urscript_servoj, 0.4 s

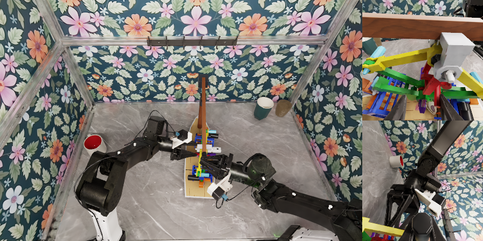R joints 37 72 25 48 -32 -84, 243 -13 237, 36 93 1, 9 -4 100, 18. L joints -20 105 63 3 68 43, 337 15 164, -5 -96 -26, -99 8 -10, 45. Camera -107 72 900, 63 -1 -78, -1 -100 0
servoj([0.6464, 1.2607, 0.4435, 0.8422, -0.5617, -1.4673]) # right
rq_move(207) # right
servoj([-0.3414, 1.8280, 1.0943, 0.0551, 1.1788, 0.7544]) # left
rq_move(134) # left

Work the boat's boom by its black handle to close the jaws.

servoj([0.6440, 1.2056, 0.5038, 0.7000, -0.5658, -1.4311]) # right
rq_move(243) # right
servoj([-0.3471, 1.7668, 1.0565, 0.0345, 1.1677, 0.7485]) # left
rq_move(133) # left
